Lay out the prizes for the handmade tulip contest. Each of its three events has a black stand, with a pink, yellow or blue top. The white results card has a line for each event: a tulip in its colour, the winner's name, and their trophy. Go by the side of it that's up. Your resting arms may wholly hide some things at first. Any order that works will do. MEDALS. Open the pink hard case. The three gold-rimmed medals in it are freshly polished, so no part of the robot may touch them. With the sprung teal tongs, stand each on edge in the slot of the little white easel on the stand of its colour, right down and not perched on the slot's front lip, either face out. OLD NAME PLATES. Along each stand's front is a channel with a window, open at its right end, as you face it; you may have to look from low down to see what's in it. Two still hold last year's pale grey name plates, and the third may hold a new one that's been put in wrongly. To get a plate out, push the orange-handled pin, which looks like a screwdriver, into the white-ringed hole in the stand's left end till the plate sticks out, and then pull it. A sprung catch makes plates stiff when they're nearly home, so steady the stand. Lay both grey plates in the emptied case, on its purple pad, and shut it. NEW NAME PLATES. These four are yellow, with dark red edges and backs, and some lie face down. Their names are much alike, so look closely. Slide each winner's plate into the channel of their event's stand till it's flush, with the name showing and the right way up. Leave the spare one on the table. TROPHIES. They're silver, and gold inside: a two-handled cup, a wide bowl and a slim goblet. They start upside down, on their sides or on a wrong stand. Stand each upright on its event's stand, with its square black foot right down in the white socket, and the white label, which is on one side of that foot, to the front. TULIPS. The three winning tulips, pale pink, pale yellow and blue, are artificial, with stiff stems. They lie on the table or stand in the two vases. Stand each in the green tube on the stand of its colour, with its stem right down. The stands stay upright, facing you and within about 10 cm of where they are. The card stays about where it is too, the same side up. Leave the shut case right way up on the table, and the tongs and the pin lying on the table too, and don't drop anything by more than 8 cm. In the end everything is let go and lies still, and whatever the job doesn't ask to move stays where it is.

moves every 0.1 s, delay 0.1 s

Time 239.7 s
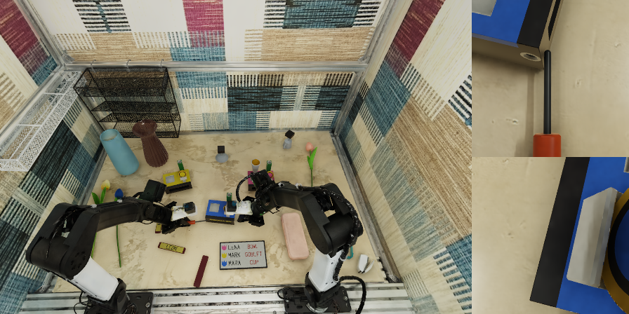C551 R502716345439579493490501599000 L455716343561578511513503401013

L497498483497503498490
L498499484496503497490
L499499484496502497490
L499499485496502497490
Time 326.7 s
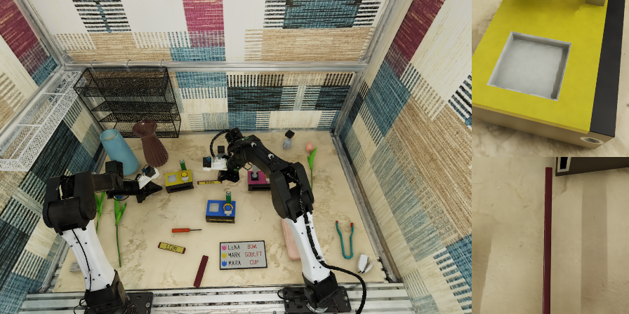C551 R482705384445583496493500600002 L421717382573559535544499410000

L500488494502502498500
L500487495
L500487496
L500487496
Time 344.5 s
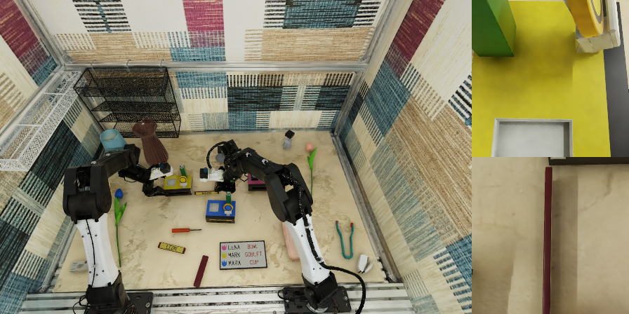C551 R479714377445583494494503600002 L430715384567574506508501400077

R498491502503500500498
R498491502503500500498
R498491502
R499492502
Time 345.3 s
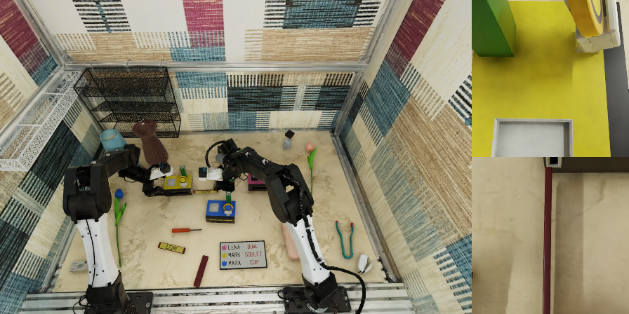C551 R478712378445584496495501600003 L430715384567574506508501400077

hold
R498500501
R496500501
R494500502500501501497
R493500502
R494500502
R495501502
R497502502
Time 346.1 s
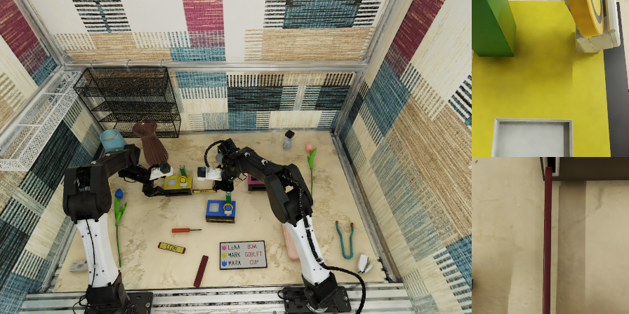C551 R477712378445583497495501600003 L430715384567574506508501400077

R498502502
R498503502
R498503501
R498503501
R499505500
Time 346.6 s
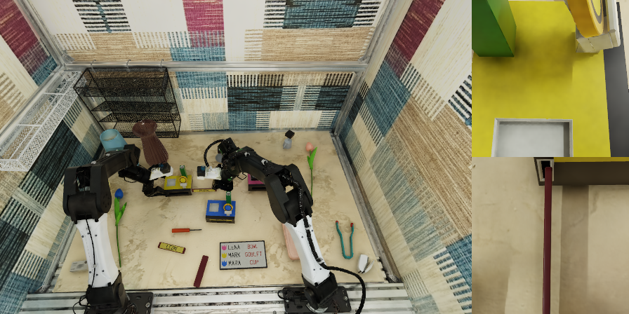C551 R476711378444583498496500600003 L430715384567574506508501400077

R499505500
R500505499
R500506499
R501506499
R501506499
R501505499
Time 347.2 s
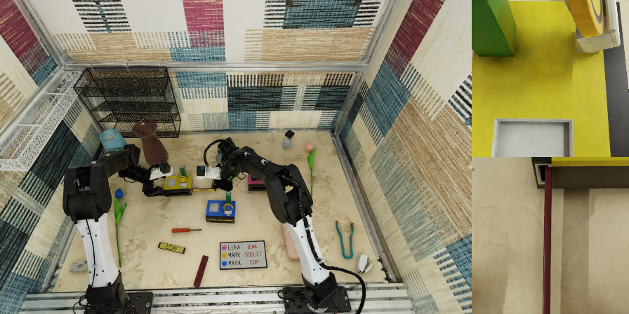C551 R476711379444583498496500600003 L430715384567574506508501400077

R500503499
hold
hold
hold
hold
R500500499501498500497
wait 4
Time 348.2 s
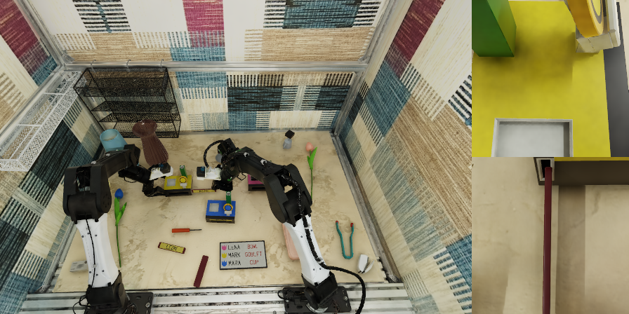C551 R476712378444583497495500600003 L430715384567574506508501400077

hold
R500500500
hold
hold
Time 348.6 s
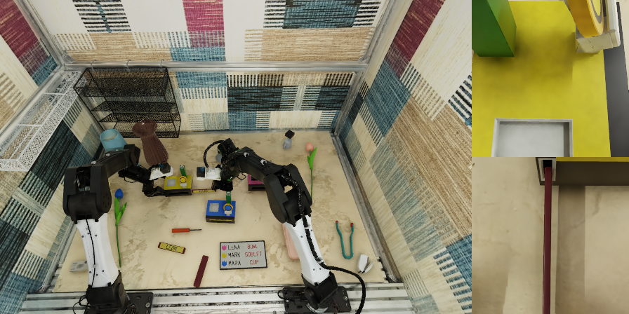C551 R476712378444583497494499600003 L430715384567574506508501400077

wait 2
R499500500
R497500500
R496500499
R495500498
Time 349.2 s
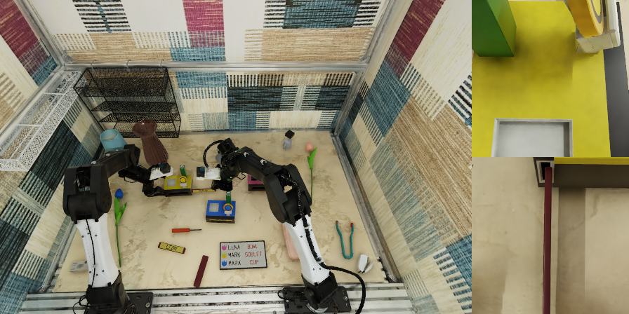C551 R476712379444583497494499600003 L430715384567574506508501400077

R494500498
R494500499
R497500500
hold
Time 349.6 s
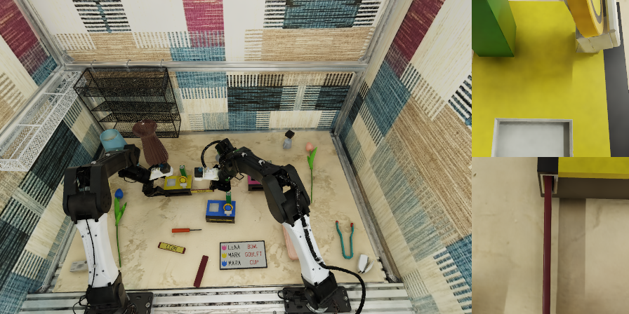C551 R474712378444583497492498600003 L430715384567574506508501400077

hold
hold
R497501500500501500508
R493500500
R490500500
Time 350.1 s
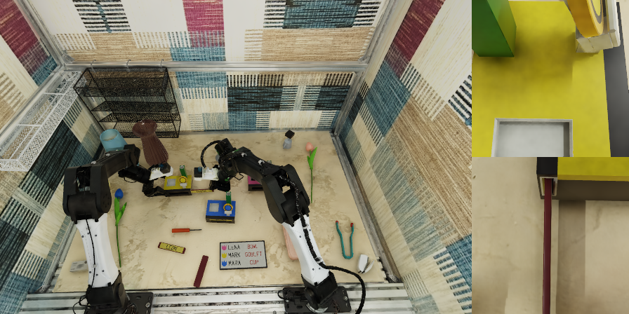C551 R473712378444583497493499600003 L430715384567574506508501400077

R488500500
R488500500
R489500500
R487500500
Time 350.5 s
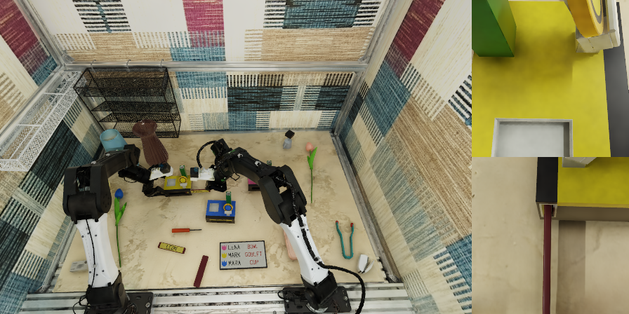C551 R469712378444582497492498600003 L430715384567574506508501400077

R487500499
R486500499
R485500499500500500500
R484499499
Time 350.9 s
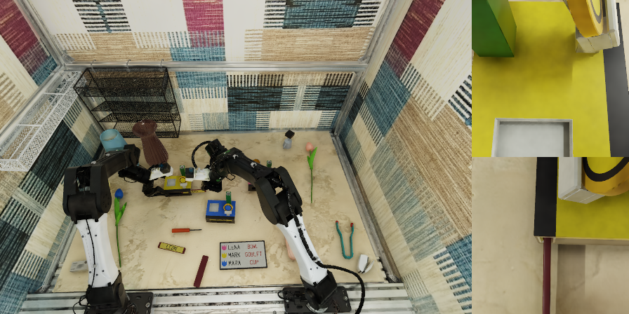C551 R465712378444583497492498600003 L430715384567574506508501400077

R483499499
R483499498
R483499498
R488500499
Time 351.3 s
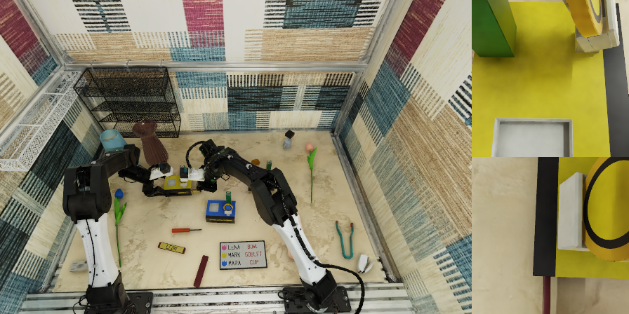C551 R460712378444583497492498600003 L430715384567574506508501400077

R493500499
R497500500
hold
R498500500500500500514
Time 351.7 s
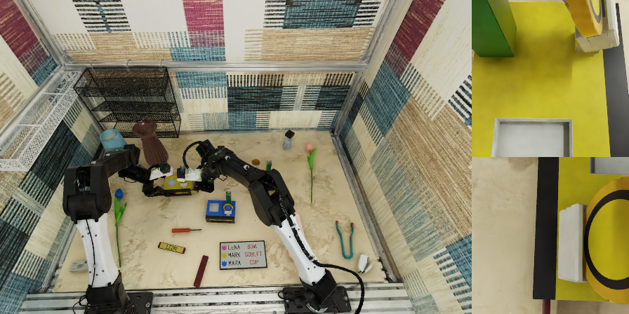C551 R458712377444583497492498600003 L430715384567574506508501400077

R498500500500500500512
R499500500500500500506
hold
hold
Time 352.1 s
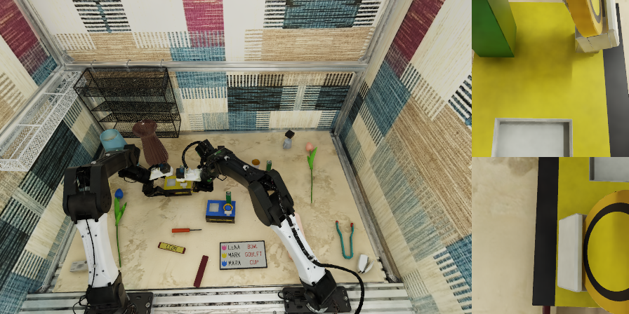C551 R457711377444583497492498600015 L430715384567574506508501400077

hold
R510501501
R518501503
R519501503
R520495504
R518487507503500503500
R515483505503500504500
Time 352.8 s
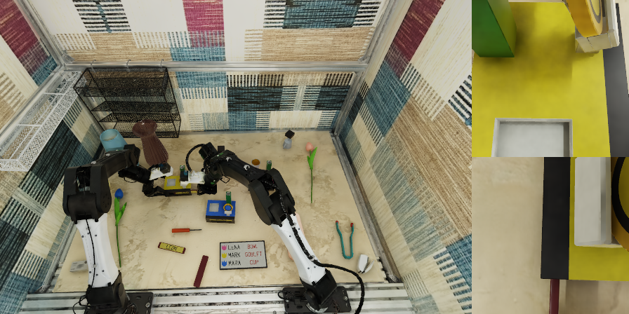C551 R462717376447584494493503600015 L430715384567574506508501400077

R510480506504499511500
R505478506504499516500
R503478507504499519500
R501479508504499520500
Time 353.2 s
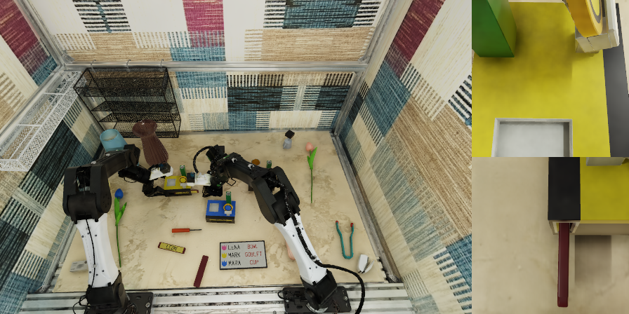C551 R467719376442581493494505600015 L430715384567574506508501400077

R500481508504499520500
R501483507503500520500
R501483507504500516500
R501483507504500511500
